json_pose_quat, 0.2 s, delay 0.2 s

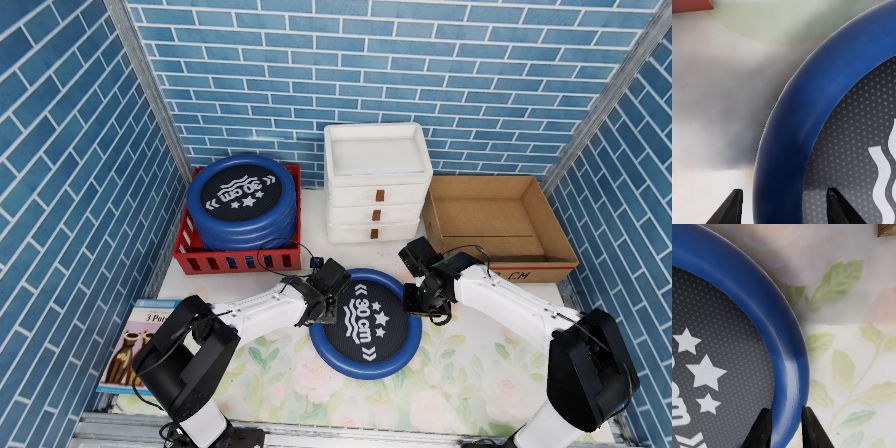R 302 -128 89, 18 0 -98, -2 -100 -1, 17. L 301 120 54, 38 -2 -93, 0 -100 3, 49. Camera -76 72 885, 62 1 -79, 5 -100 3
{"right": {"position": [0.302, -0.128, 0.089], "rotation": [0.003, -0.996, 0.012, -0.090], "gripper": 0.017}, "left": {"position": [0.301, 0.120, 0.054], "rotation": [0.012, 0.981, 0.004, 0.191], "gripper": 0.049}}

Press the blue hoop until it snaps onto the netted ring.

{"right": {"position": [0.297, -0.128, 0.067], "rotation": [0.009, -1.000, 0.003, -0.002], "gripper": 0.016}, "left": {"position": [0.290, 0.122, 0.064], "rotation": [0.005, 1.000, -0.008, 0.007], "gripper": 0.016}}
